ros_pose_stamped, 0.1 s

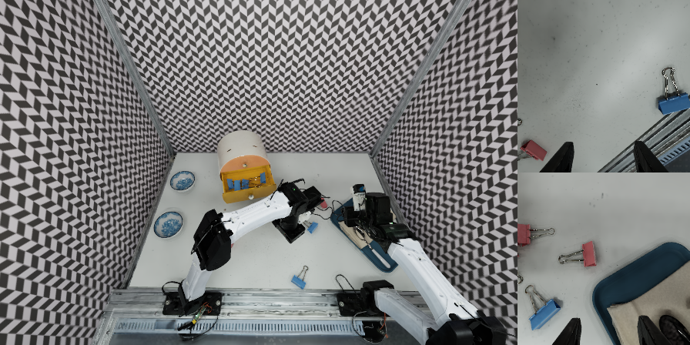R 295 -276 152, 70 7 -71, 10 -99 0, 46. L 202 -29 138, -3 -2 -100, -80 -60 4, 47. Camera -103 64 880, 63 1 -78, 1 -100 -1
right_pose: {position: {x: 0.2950, y: -0.2759, z: 0.1524}, orientation: {x: -0.923, y: -0.047, z: -0.381, w: 0.020}}
right_gripper: {position: 0.0463}
left_pose: {position: {x: 0.2016, y: -0.0290, z: 0.1378}, orientation: {x: 0.895, y: -0.445, z: -0.012, w: 0.014}}
left_gripper: {position: 0.0472}

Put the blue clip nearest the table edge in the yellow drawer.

right_pose: {position: {x: 0.2949, y: -0.2759, z: 0.1524}, orientation: {x: -0.923, y: -0.047, z: -0.381, w: 0.020}}
left_pose: {position: {x: 0.1765, y: -0.0487, z: 0.1303}, orientation: {x: 0.923, y: -0.385, z: -0.031, w: -0.003}}
left_gripper: {position: 0.0483}
